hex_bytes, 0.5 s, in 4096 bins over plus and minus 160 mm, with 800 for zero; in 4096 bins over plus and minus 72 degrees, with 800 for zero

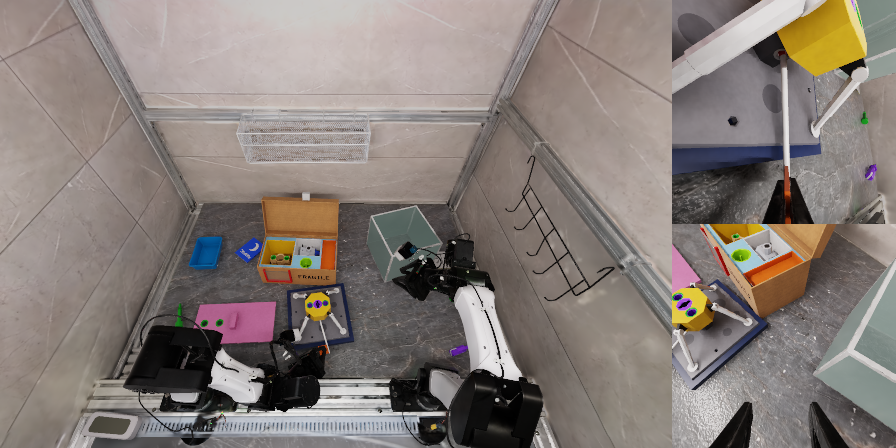R 193 704 401, -60 65 47, 61 0 79, 39. L -33 862 241, 49 49 72, 64 -76 9, 2. Camera 905, 1 76 65, 100 -1 0

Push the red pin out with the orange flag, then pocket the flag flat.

80080080080080080093F7DD80582180484F807FFF
